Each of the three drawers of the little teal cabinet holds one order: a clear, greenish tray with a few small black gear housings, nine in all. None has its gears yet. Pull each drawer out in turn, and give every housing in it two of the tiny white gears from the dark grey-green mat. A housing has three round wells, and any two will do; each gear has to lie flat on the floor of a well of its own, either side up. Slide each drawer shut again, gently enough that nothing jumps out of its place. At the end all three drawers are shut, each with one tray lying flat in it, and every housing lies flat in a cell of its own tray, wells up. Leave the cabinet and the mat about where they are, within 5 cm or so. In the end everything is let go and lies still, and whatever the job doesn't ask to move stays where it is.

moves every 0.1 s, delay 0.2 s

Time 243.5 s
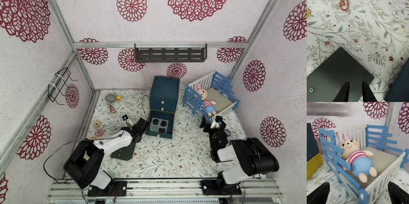C550 R589684374514504599599500486094 L458703359471572563586490551021

L472500485511505503500
L482498491509506501500
L488499494507508500500
L496502498503508499500
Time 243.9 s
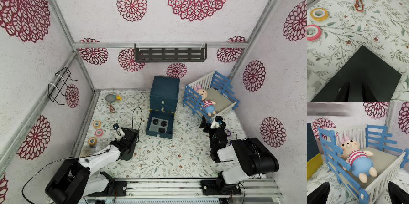C550 R589684374514504599599500486094 L445707350471567568588490547021

L502507498500508498500
L507514498496507499500
L506521497493505500500
L505522497492504501500
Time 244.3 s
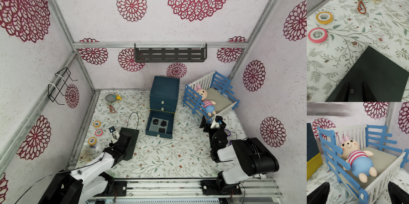C550 R589684374514504599599500486094 L441708347473565571590491543021

L504520497493503501500
L504513499496502499500
L504507501
L504505501
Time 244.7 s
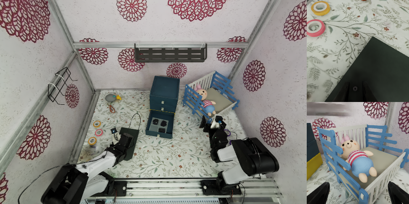C550 R589684374514504599599500486094 L441713345472570566591498541021

L504505501499501498500
L505505501
L504505501
L504504501
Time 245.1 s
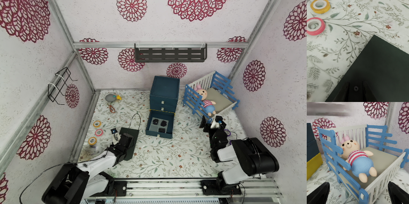C550 R589684374514504599599500486094 L441714345472570565591498541021

L504504502
L504505501499501498500
L504505501
L504507500498501499500
L504508499497501499500
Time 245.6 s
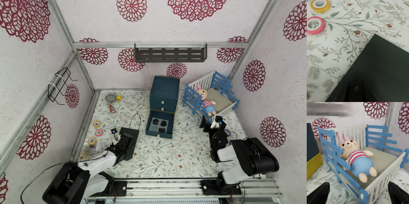C550 R589684374514504599599500486094 L440715345471571564591499541021

L504508499497501499500
L504507500
L504505501
L504504501
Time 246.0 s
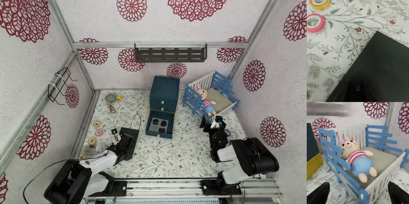C550 R589684374514504599599500486094 L440716344471572563591501541021

L505503501
L505503501
L505503502
L505503501
L504503502
L503501502
